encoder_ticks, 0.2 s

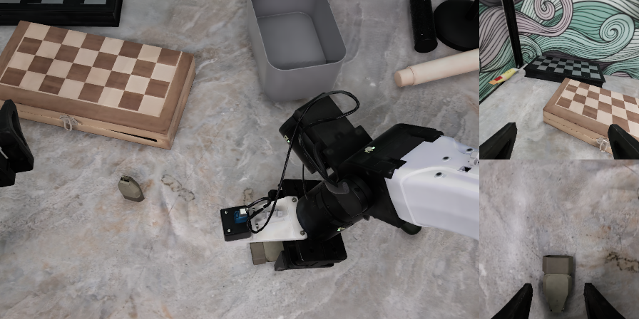R joints 36 101 55 -34 -22 -61, 229 -63 29, -8 41 -91, 99 15 -1, 53. L joints -3 90 11 72 -12 -5, 363 315 131, 98 14 -13, 14 -99 6, 93. Camera 56 2 630, 44 -3 -90, -2 -100 2
2454,3198,2676,1666,1793,1355,53,2009,3075,2172,2864,1916,1992,93

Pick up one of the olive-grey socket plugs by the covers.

2460,3212,2659,1701,1802,1375,52,2009,3075,2172,2864,1916,1992,93
